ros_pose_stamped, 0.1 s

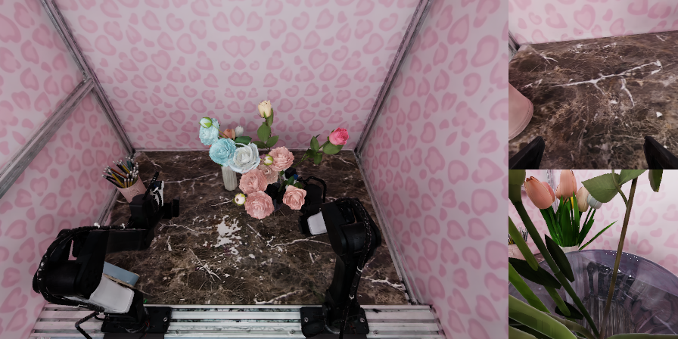R 436 -124 171, 72 69 4, 70 -72 -1, 71. L 399 291 88, 89 -1 -45, -4 -100 -6, 92. Camera -125 -67 885, 65 1 -76, 0 -100 -1
right_pose: {position: {x: 0.4355, y: -0.1241, z: 0.1714}, orientation: {x: -0.644, y: -0.255, z: -0.667, w: 0.275}}
right_gripper: {position: 0.0712}
left_pose: {position: {x: 0.3993, y: 0.2912, z: 0.0875}, orientation: {x: -0.852, y: 0.035, z: -0.523, w: 0.015}}
left_gripper: {position: 0.0922}

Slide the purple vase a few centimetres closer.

right_pose: {position: {x: 0.4288, y: -0.1379, z: 0.1754}, orientation: {x: -0.665, y: -0.217, z: -0.678, w: 0.226}}
right_gripper: {position: 0.0310}
